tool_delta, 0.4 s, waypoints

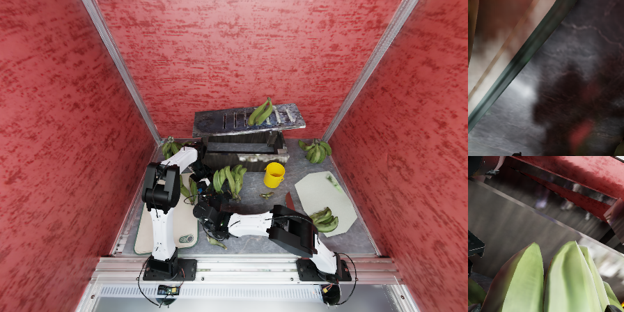R -62 635 362, 13 4 99, 87 -49 -9, 73. L -146 762 431, 18 98 -11, 70 -5 71, 25. Camera 797, 1 77 63, 100 -1 0

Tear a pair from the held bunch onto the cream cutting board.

R501500501502500500489 L503502498497500501489
